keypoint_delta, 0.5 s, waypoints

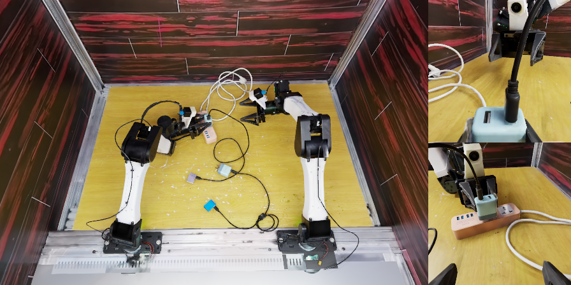R 115 861 652, -97 24 2, 2 3 100, 81. L -40 886 625, 94 -6 33, 33 -1 -94, 41. Camera 951, -1 86 50, 100 1 0

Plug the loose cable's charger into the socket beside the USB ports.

R500499500500501496501500505 L499520496487510537514511460
